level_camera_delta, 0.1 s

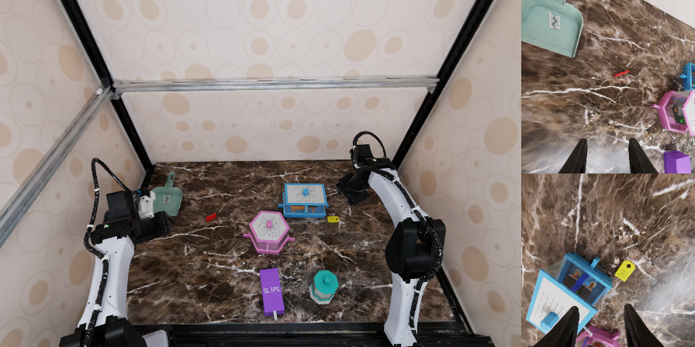R 300 768 583, -9 95 30, 49 31 -82, 43. L -297 709 435, 22 77 60, 92 -36 12, 36. Camera 907, -1 74 67, 100 1 0

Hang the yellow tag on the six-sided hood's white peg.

R501521483478520514501 L500500500500500500501
